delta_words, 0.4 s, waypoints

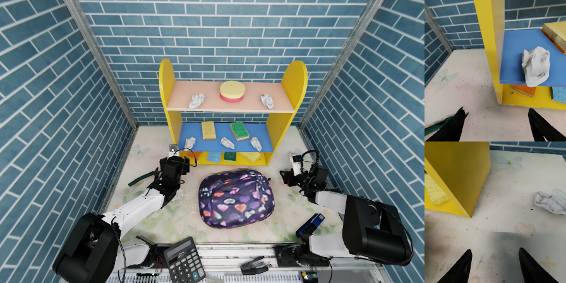R 397 742 417, -18 59 79, 98 2 21, 61. L -169 647 429, -14 42 90, 99 9 11, 83. Camera 798, 1 77 64, 100 -1 0

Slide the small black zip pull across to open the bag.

R left 24 up 15 near 11 tipnear 4 ccw 21 tipright 1 close 12 L right 36 up 38 away 27 tipnear 1 tipright 4 close 1
